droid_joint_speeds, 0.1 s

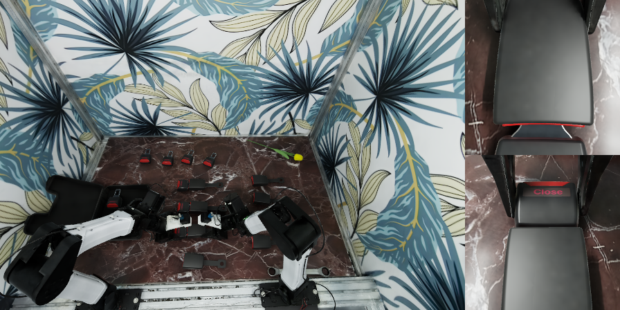R joints 33 106 36 23 -48 -40, 227 -2 22, -4 86 -50, 100 5 0, 47. L joints -28 88 39 -20 28 53, 222 96 25, 3 -56 -83, -100 -7 1, 53. Camera -74 -72 894, 61 -6 -79, -4 -100 4

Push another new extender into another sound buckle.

[0.00, 0.00, 0.00, 0.00, 0.00, 0.00, 0.90, 0.00, 0.00, -0.01, 0.00, 0.01, 0.01, 0.81]
